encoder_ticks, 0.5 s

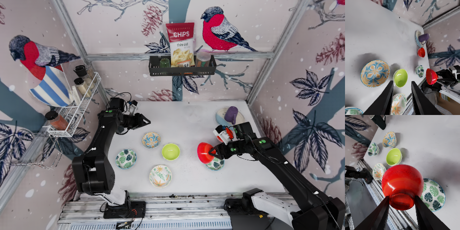R joints 16 62 53 -52 -32 -2, 217 -146 193, 24 64 -73, 53 -71 -46, 47. L joints 3 92 82 -53 45 -5, 373 203 235, 35 -69 -64, -21 -72 66, 32. Camera -120 65 881, 65 -1 -76, -2 -100 -1
2233,2753,2655,1461,1684,2022,47,2088,3094,2984,1444,2558,1986,32

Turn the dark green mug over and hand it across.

2284,2835,2748,1337,1807,2005,40,2144,3196,3071,1388,2401,2072,32
